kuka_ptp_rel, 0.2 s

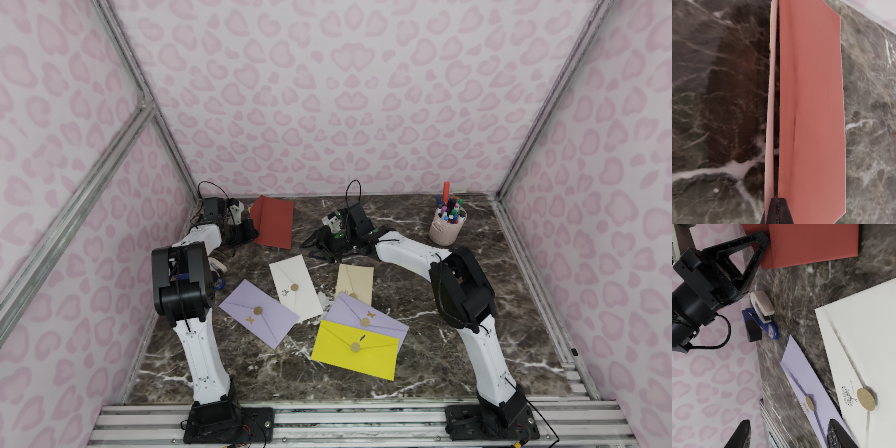R joints 36 130 101 -9 -39 64, 416 135 124, 11 87 -48, -8 -48 -88, 41. L joints 10 124 88 -19 29 -10, 534 317 53, 56 -40 -73, 3 -87 50, 1. Camera -114 55 890, 63 0 -77, -1 -100 0

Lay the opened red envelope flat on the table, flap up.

R: GRIP(41.3)
L: PTP_REL {A1 0.50, A2 1.73, A3 -0.59, A4 2.16, A5 1.39, A6 -0.29}
L: GRIP(0.0)
